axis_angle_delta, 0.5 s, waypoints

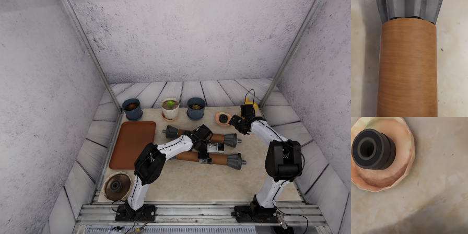R 477 -292 120, 56 4 -83, -48 -80 -36, 67. L 283 -110 89, -3 -57 -82, -99 12 -4, 83. Camera -123 50 924, 65 5 -76, 1 -100 -5

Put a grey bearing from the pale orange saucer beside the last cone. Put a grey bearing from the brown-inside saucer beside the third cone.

right position: 7.2 2.6 -1.5; rotation: -0.96 -0.27 0.01 20.8; gripper: 6.8
left position: -0.4 2.7 4.6; rotation: -0.18 -0.06 0.98 9.1; gripper: 8.3
